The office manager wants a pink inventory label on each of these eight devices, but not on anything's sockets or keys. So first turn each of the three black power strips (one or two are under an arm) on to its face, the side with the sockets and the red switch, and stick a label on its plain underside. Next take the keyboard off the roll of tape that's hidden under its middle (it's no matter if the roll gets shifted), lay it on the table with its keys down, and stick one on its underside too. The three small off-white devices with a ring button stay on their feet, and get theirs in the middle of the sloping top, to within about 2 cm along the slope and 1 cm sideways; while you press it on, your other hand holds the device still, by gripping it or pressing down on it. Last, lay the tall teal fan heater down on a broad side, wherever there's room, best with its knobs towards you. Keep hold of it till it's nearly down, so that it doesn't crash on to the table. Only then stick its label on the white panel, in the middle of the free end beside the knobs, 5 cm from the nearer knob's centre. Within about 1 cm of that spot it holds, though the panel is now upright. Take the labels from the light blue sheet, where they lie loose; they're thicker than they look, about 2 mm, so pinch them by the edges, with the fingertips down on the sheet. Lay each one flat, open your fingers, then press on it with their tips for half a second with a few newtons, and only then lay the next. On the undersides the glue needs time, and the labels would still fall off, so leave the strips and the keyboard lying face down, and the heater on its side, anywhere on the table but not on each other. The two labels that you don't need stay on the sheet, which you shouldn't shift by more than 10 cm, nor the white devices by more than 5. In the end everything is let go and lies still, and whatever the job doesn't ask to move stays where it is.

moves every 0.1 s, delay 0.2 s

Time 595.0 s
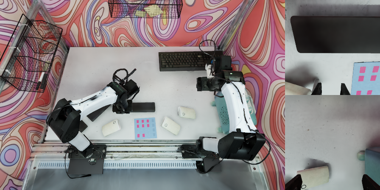C563 R583687356500591541600500499080 L476721335501600501600499501023

L527516488499497501500
L523516491499496501500
L520516493499496500500
L520518492499497501500
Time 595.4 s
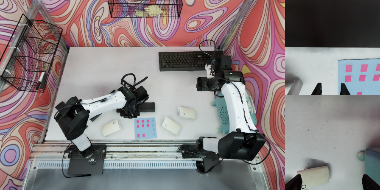C563 R583687356500591541600500499080 L485725330500600500600500501023

L518518491
L514514493
L509513497
L505513498
